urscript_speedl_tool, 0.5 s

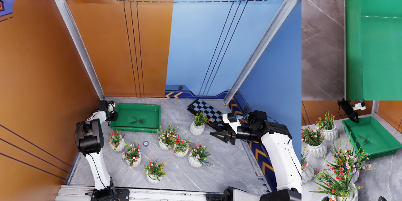R 302 548 315, -87 35 35, 38 1 92, 50. L -299 808 584, 12 84 53, 99 -10 -6, 12. Camera 852, -1 73 68, 100 1 0

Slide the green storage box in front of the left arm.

speedl(in_tool([0.000, 0.000, 0.000, 0.00, 0.00, 0.00]), a=5) # right
rq_move(123) # right
speedl(in_tool([-0.016, -0.080, 0.002, 0.02, 0.03, -0.04]), a=5) # left
rq_move(255) # left
